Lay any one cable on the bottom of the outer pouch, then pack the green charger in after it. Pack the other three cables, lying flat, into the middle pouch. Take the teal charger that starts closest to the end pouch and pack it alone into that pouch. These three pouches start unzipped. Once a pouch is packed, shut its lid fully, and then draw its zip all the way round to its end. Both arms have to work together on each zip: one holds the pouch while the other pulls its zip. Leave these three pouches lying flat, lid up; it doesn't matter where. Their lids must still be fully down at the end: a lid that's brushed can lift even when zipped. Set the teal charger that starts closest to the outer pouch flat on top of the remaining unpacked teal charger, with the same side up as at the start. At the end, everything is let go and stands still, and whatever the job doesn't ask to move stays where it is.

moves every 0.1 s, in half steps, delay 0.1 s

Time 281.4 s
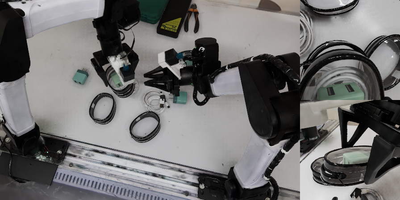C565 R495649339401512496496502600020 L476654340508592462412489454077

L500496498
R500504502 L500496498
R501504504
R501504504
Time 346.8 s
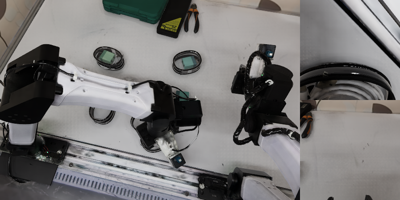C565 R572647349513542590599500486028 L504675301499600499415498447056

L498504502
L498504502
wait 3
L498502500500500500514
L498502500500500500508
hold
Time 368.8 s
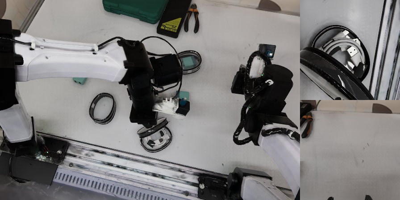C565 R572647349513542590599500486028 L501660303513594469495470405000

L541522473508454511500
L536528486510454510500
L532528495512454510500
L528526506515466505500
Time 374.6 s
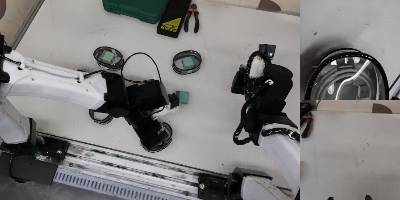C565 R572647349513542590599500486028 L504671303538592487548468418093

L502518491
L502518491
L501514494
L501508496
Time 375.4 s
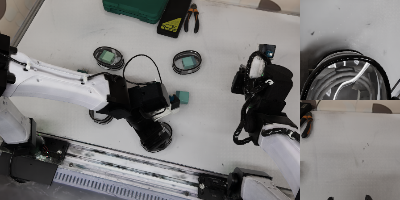C565 R572647349513542590599500486028 L504672302537592486549468419093

L500504498
L500504498
L500504498
L500504498
L500504498
L500504498
L500504498500502500474
L500504498500502500474
L498502498500500502485
L498500498500500502490
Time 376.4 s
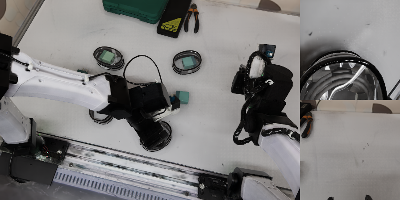C565 R572647349513542590599500486028 L505673302537592485549467419078

L498500500500500502490
L498500500500500502490
L496474501
L496450503
L491432516500498502490
L491418533502494498490
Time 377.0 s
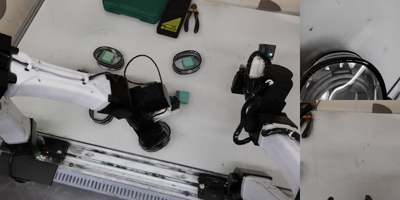C565 R572647349513542590599500486028 L503672301533593484551469420078

L488422550501478494490
L484432561501464494490
L483444565499454496490
L483452565498448498490
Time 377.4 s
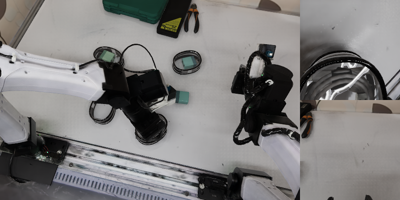C565 R572647349513542590599500486028 L500666307533593486560468427078

L483454567500444498490
L484450569499442496490
R478500492502498502500 L486446570501440496490
R456502485504496501500 L486446570501440496490
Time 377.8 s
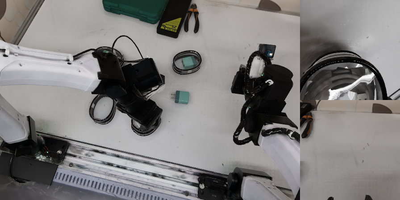C565 R572647349513542590599500486028 L497666314532594490576469444078

R432502476506494501500 L487448566504444497490
R424504469508496500500 L490450561504450497490
R433502471511500502500 L491450555505454495490
R437502470511502502500 L491450555505456495490
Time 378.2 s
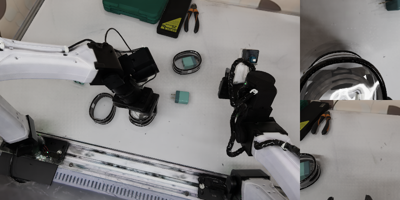C565 R557647345504539592600500495028 L494664322530595496590471467078

R439500472511504502500 L487452554505456497490
R441496472513504501500 L489452555505458497490
R441494472513506503500 L487452556507458496490
R443496471513508503500 L487454556505456497490
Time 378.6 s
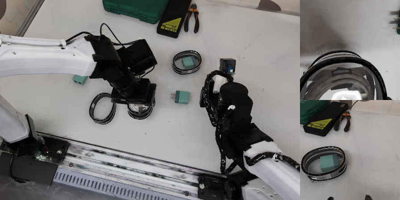C565 R543648340499535594600499502028 L492662327528596500595472485078

R445494473515508503500 L485458554506458499490
R446498475513508503500 L485458554506456499490
R448500474513510503500 L483460555506456499490
R446496477513508505500 L480464553504458501490
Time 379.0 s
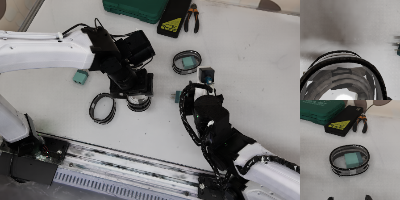C565 R531648336494531595600498506028 L491660331527596503596473500078

R444492477515508505500 L481466555505458503490
R440484478518508507500 L481468555505458503490
R437480481518508508500 L478472552503458504490
R433472483519508510500 L476472552503456504490
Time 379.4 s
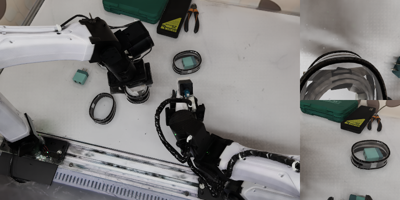C565 R518651330491528596599495511028 L489658338524597507595475520078

R431472484519506512500 L474472552503456505490
R433474481517506513500 L476470552503458505490
R431480482517504511500 L476472550503458505490
R431480484517504511500 L473472548503458505490
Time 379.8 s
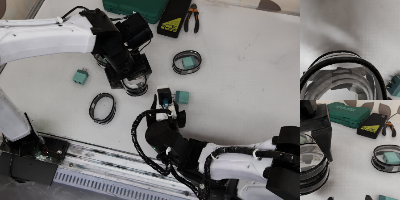C565 R505650326487521597599496514028 L487657343520598509590478538078

R436484485514504509500 L473472547503460505490
R455484489512504508500 L476474540505468505490
R469486509509506506500 L480476531505472505490
R480490523507506505500 L484478522505474505490
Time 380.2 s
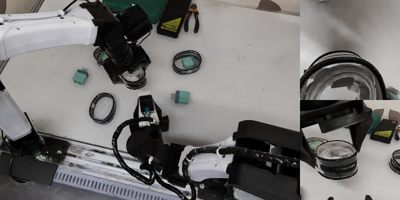C565 R495649324484516597599499516028 L486656347517598510584481551078

R481496528506506501500 L485478517505476503490
R485496528 L487478517505478503490
R485498524 L487476517507480503490
R486498521 L489476517507482503490
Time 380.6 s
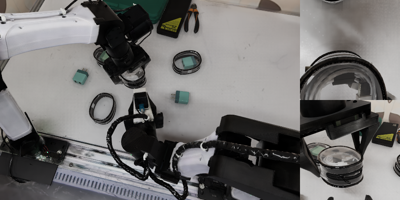C565 R492649327486514598599499514028 L485657348515598509579483558078

R486500519502498500500 L489476517507484503490
R486502519 L489478517507486503490
R483504518 L489478517507486503490
R484502513 L489478517507488503490
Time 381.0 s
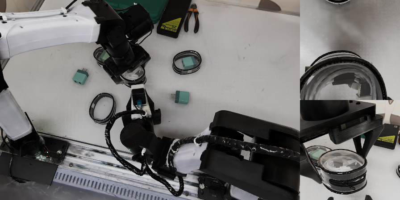C565 R491649330486513598599499514028 L485656348514599509576483562078

R489502508 L489476517509490502490
R495502505 L489476517509492502490
R497504505 L489478517509494502490
R497504505 L491478514509496502490
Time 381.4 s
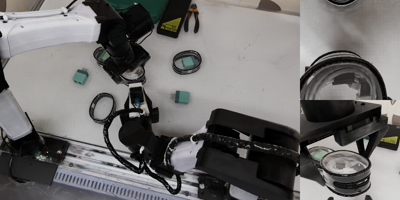C565 R490648330485513598599500515028 L485656348513599510575484564078

R497504507 L493482508506498501490
R499502504 L495488505
L496490503
L500490502
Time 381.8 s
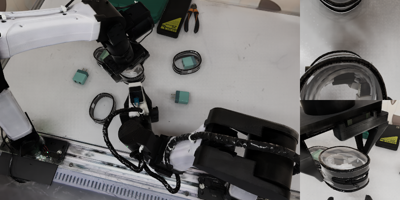C565 R489649331486513598599499515028 L484655350511599513574484565078

L500490502
L500492500
hold
hold
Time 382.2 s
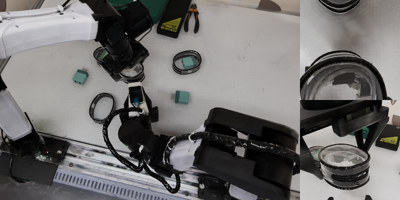C565 R489649331485513598599499515028 L484653350512598514574482564078

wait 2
R496504511
R493506518
R492508522
R495506515
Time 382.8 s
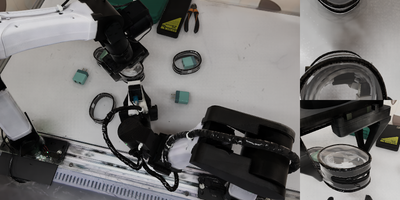C565 R489649333486513598599499514028 L484653350512598514574482565078

R495502513
R497502515
R495502517
R497504515
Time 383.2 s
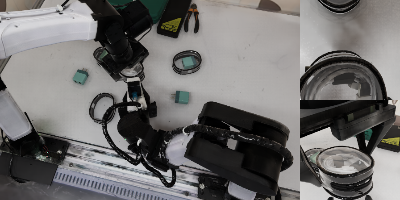C565 R488650336486513598599499514028 L484653350512598514574482565078

R497504513
R498502509
R499504504
hold
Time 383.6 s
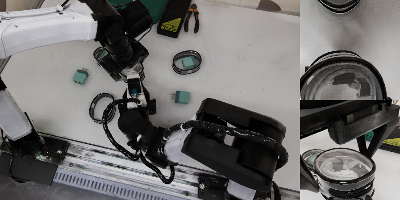C565 R488650337486513598599499515028 L484653350512598514574482565078

hold
hold
R500502500500498500495
R500502500500498500495
R500502500500500500490
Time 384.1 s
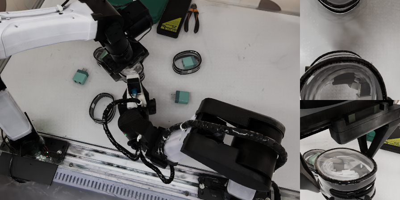C565 R488650337485513598599499515024 L484653350512598514574482565078

R502502500500500500490
R502502500500500498490
R502502500500500500492
R502502498500500500494
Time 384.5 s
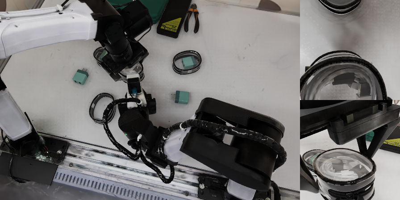C565 R488650338485513598599499515011 L483654350511598514574482565078

R500502498500500500495 L504502499
R500502498500500500495 L504502499
R500502498500500500495
R500502498500500500505
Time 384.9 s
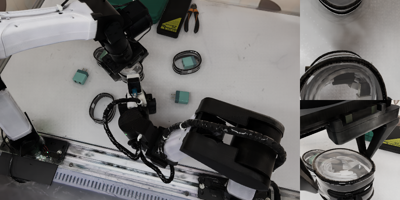C565 R488650338485513598599499515010 L483654350511598514574483565078

hold
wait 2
R502502500500496498500 L502502500499508496490
R502502500500492498500 L502502500501516494490
R502500498500486498500 L502502500501530487490
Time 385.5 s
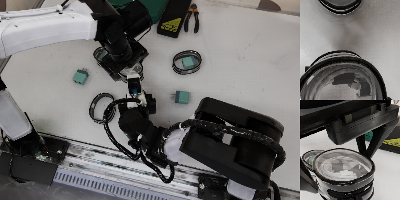C565 R488650337485513598599500515010 L484654350512598513575482564078

R498498498500480500500 L500500502503540485490
R496492499500476500500 L500494502504548481490
R494490499502472500500 L502490502508554478490
R495490497502472498500 L498490498508554478490
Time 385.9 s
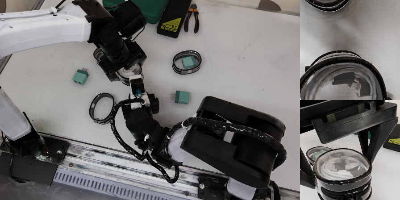C565 R488652337476514596597500524010 L483655349522597510584476549078

R493490497502474500500 L496490499510554480490
R495490497502474498500 L500490498510556480490
R495490497502474498500 L502490500512558479490
R497490495502472498500 L504490501512558479490
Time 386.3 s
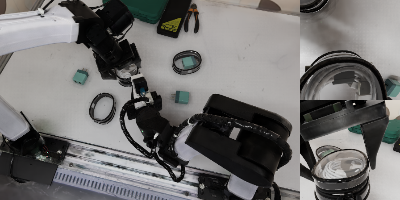C565 R488651338466513593594500534010 L482655349532595506590468531078

R495492495502472498500 L504490499514560479490
R497494495500472498500 L502492498514562479490
R497496495500472498500 L501492496516562478490
R496494493502472498500 L501490494518560478490
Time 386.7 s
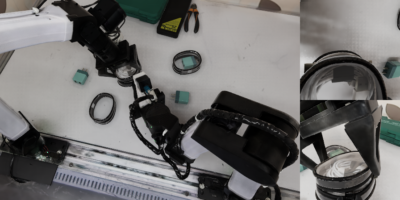C565 R488651338454513588589501546009 L483655348543590498590457503078

R494494491502470498500 L501490494518560480490
R496494491502472498500 L498490492518558480490
R496494493502474498500 L496490491518556480490
R498496492501476496500 L493492485515552483490
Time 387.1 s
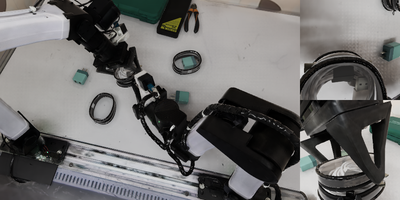C565 R487651338443513581582501557009 L483654348551586491583449478078

R498498492499478496500 L492496483513548485490
R500498492500480498500 L490496482512542487490
R500500492500482498500 L488498482510538490490
R501502494500484498500 L486500481508532490490
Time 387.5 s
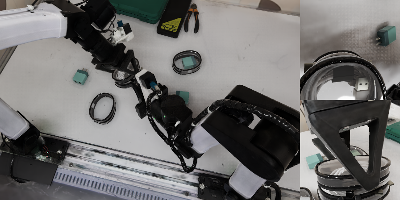C565 R487650337435512575576501565008 L482653346554583486573445460078

R501500496500488498500 L486500481507528492490
R503502495500492498500 L483500479505522493490
R504500499500494498500 L481498477505518495490
R506500501 L479498476503516495490
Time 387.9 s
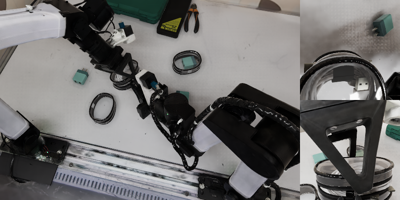C565 R486651336431513571572501570008 L481653344555581483567444451078

R509500504500498498500 L479498478504516497490
R511500506500498498500 L479498478503518495490
R512500508498498498500 L479498478503520495490
R512502508498496498500 L474500475503526495490
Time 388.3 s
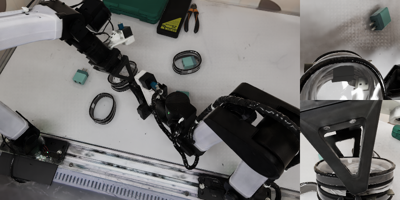C565 R485650335427512567568500574008 L480653343557580482561444444078

R512502508498494498500 L472502473503530495490
R512504510498492498500 L470504474505536493490
R512506510498490498500 L468506474505542493490
R513506512496488499500 L466508476507546492490
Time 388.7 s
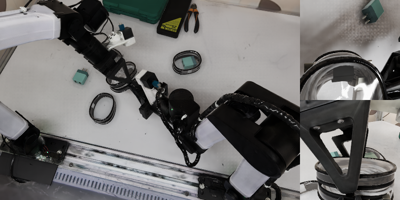C565 R485649335422512562562500578008 L479652342558579479550445433078

R513510514495488497500 L467512480507550494490
R513510516495488497500 L470512484507552496490
R512510516495486497500 L471512488508554498490
R510510516496486499500 L469512488508554498490
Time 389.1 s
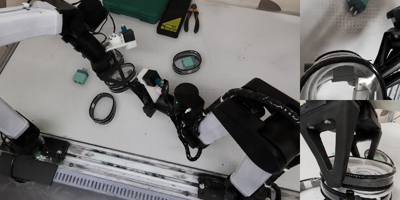C565 R485649335416512553554500584008 L478652341557577472529449419078

R507510513496484499500 L469514490508554498490
R504512511496482499500 L469514490508554498490
R502510510496480499500 L471512490510554498490
R500508508496478499500 L474510491510554500490
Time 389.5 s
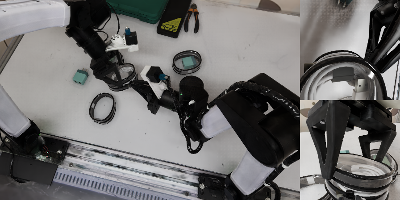C565 R487650336411512544545500589008 L478653342552578464502457410078

R499506504496476499500 L476508491512556499490
R496508503496476499500 L477508488510556500490
R494508499496474499500 L479508486513558501490
R493510495496472499500 L477508480513558501490
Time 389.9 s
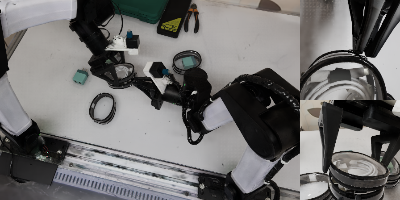C565 R488649338408512537538500593008 L477653344546579460482465408078

R492510493496470499500 L479508478513558501490
R492510491496470499500 L479508478513558501490
R492510491493468497500 L482508481511558504490
R492508491493468497500 L482506483511558504490
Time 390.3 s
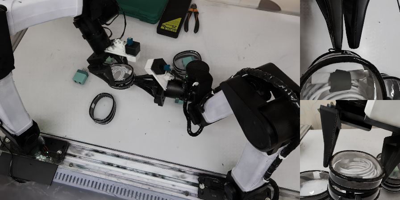C565 R488649339404512526527500596008 L476653343536584459455477414078

R490510490493466497500 L483506485511558504490
R489510486494466499500 L485508485511558506490
R488512484494466499500 L487508484511556506490
R488510482494464499500 L490506484512556508490
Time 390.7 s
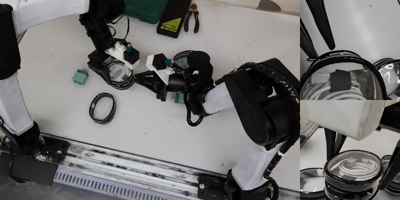C565 R488649340402512516516499599008 L476653344526588460434486426078

R488508480494464499500 L490504482512556508490
R490508480494466499500 L492504481509552506490
R490508480492468500500 L494506481508548507490
R490508482492474500500 L494506483503536505490
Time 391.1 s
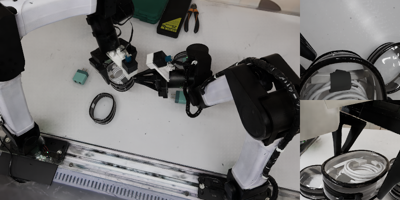C565 R488650339401513504504499600008 L476653343516592464419492442078

R493508487492480500500 L494506483499528506490
R494506491494486501505 L494504481495518505490
R494504493494488501500 L494504481493514506490
R492504493492490502500 L494504481491512504490
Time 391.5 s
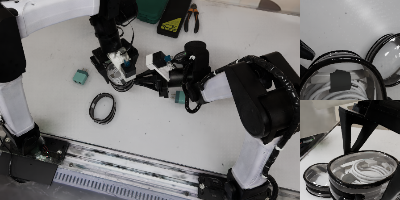C565 R487650338401513499499499600008 L476653343513593466415493448078

R492504493492492502500 L494504481491512504490
R495502495494492501500 L494504481491510504490
R495500495494496501500 L496500482493508504490
R495498497 L497498484494506501490
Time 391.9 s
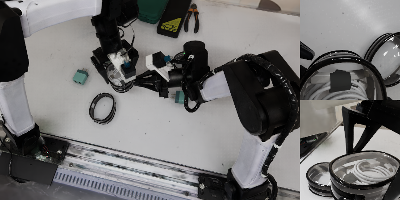C565 R487651338401512496496501600008 L476654343511593465414491450078

R496498501 L497498486494506501490
R499498504 L496500489
R499498506 L498500490
R499498506 L498498492
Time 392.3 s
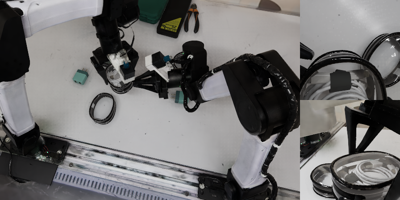C565 R487651337401512493494503600008 L476653342510593463413490452078

R500498508 L498498492
R502498508 L499498494
R502498508 L501500494
R502498508 L501500494
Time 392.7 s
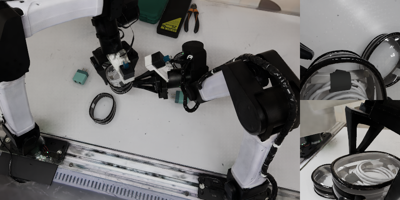C565 R486651336401511493493504600008 L476653342509592463413490452078

R501498506 L501500494
R501498506 L501500494
R501498506 L501500496
R501498506 L499500496
R501498506 L501500496
R501498506 L501500496
R501498506 L499500496
R501498506504502499514 L501500496
R501498506504502499511 L499500496
R501498506504502499507
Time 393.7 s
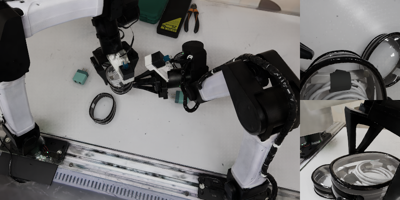C565 R486650337401511493494504600020 L476653341509592462411490455078

R501500504 L498500502500494502490
R501500504 L498500502500494502490
R501500504 L498500502500494502490
R511498504 L498500502500494500490
R522498506 L498500502500494500490
R527496504
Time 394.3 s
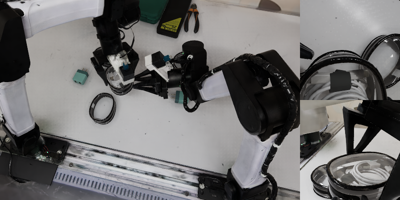C565 R487651337401512494494502600020 L476653341509592463412490454078

R531494502 L496500499
R530494498 L489498496
R530494496 L485498495497500507490
R530494496 L483498495497502507490
